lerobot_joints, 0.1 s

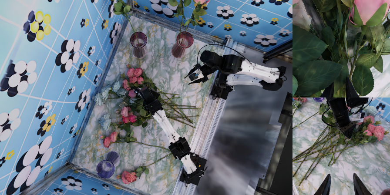R joints 5 55 57 -52 -33 -34, 243 -193 234, 49 58 -65, 77 -64 1, 35. L joints -38 138 119 -51 13 -34, 408 -60 44, 12 -37 -92, -13 -93 35, 17. Camera 405 40 1210, 2 -6 -100, -93 -36 0
{"right_j1.pos": 5.1, "right_j2.pos": 55.4, "right_j3.pos": 56.7, "right_j4.pos": -51.9, "right_j5.pos": -32.5, "right_j6.pos": -33.9, "right_grip.pos": 38, "left_j1.pos": -37.6, "left_j2.pos": 138.0, "left_j3.pos": 118.9, "left_j4.pos": -51.4, "left_j5.pos": 12.5, "left_j6.pos": -33.6, "left_grip.pos": 18}

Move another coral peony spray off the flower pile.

{"right_j1.pos": 5.1, "right_j2.pos": 55.4, "right_j3.pos": 56.7, "right_j4.pos": -51.9, "right_j5.pos": -32.5, "right_j6.pos": -33.9, "right_grip.pos": 39, "left_j1.pos": -37.9, "left_j2.pos": 139.3, "left_j3.pos": 118.9, "left_j4.pos": -50.7, "left_j5.pos": 12.2, "left_j6.pos": -33.9, "left_grip.pos": 17}
